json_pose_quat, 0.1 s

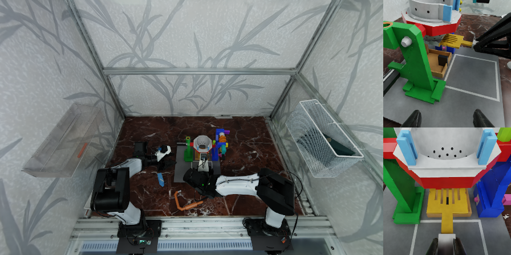R 286 -3 99, 88 -5 -47, -5 -100 0, 16. L 315 159 115, 26 -91 -34, -96 -27 0, 51. Camera -111 61 894, 64 -1 -77, -1 -100 0
{"right": {"position": [0.286, -0.003, 0.099], "rotation": [0.012, 0.856, -0.024, 0.517], "gripper": 0.016}, "left": {"position": [0.315, 0.159, 0.115], "rotation": [0.347, 0.651, -0.494, 0.460], "gripper": 0.051}}

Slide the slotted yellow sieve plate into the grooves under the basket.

{"right": {"position": [0.291, -0.002, 0.100], "rotation": [0.012, 0.856, -0.022, 0.516], "gripper": 0.000}, "left": {"rotation": [0.348, 0.650, -0.494, 0.461]}}
